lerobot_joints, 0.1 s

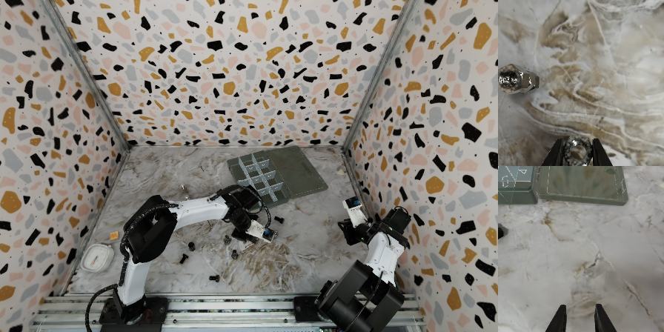R joints -45 66 38 -38 -40 -56, 246 -397 123, 68 24 -69, 33 -94 0, 25. L joints -51 119 84 -40 23 65, 227 -82 46, -15 -43 -89, -87 48 -8, 24. Camera -131 -47 883, 65 -2 -76, -1 -100 1
{"right_j1.pos": -45.1, "right_j2.pos": 65.8, "right_j3.pos": 38.1, "right_j4.pos": -38.1, "right_j5.pos": -40.3, "right_j6.pos": -55.8, "right_grip.pos": 26, "left_j1.pos": -51.1, "left_j2.pos": 119.4, "left_j3.pos": 84.2, "left_j4.pos": -39.7, "left_j5.pos": 23.0, "left_j6.pos": 65.5, "left_grip.pos": 25}

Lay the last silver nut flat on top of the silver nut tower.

{"right_j1.pos": -45.1, "right_j2.pos": 65.8, "right_j3.pos": 38.1, "right_j4.pos": -38.1, "right_j5.pos": -40.3, "right_j6.pos": -55.8, "right_grip.pos": 26, "left_j1.pos": -48.6, "left_j2.pos": 115.8, "left_j3.pos": 78.5, "left_j4.pos": -26.6, "left_j5.pos": 34.8, "left_j6.pos": 58.5, "left_grip.pos": 0}
